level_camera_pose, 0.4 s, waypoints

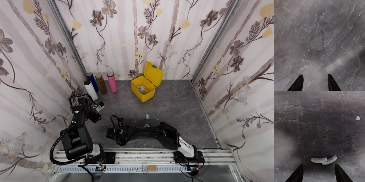R -94 864 287, -8 90 42, 98 -1 20, 53. L -302 818 399, 20 94 28, 82 0 -57, 41. Camera 897, 1 77 63, 100 -1 0
R477716322492590542598499520053 L424705350520594528582500443041

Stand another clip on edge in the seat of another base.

R482716323477590537585500552054 L424705350520594529582500443041
